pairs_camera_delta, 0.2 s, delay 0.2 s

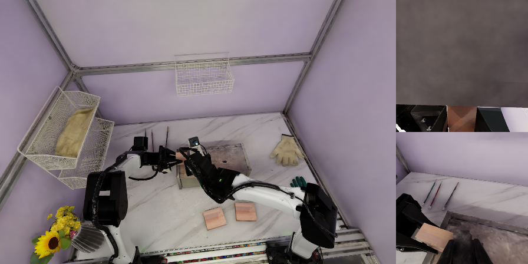R -26 91 767, -33 -39 86, 93 -27 24, 22. L -81 116 811, 100 0 4, -3 -78 63, 21. Camera 882, -2 -63 -78

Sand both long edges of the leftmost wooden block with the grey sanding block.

R: position x=+15 y=-2 z=+0 rotation rx=-0.5 ry=+2.8 rz=-1.3 grip=-22 | L: position x=+0 y=+0 z=+0 rotation rx=+0.0 ry=+0.0 rz=+0.0 grip=-21
